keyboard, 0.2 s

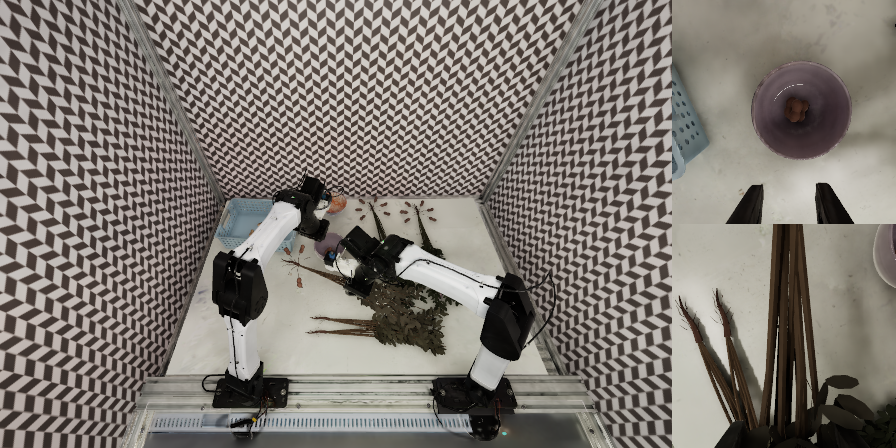R 34 740 367, -32 94 13, 37 0 93, 51. L -76 724 540, 15 94 29, 90 -1 -43, 33. Camera 888, -2 78 63, 100 2 0

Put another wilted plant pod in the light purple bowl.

R> x4 L> a14 r7 s14 i1 q3
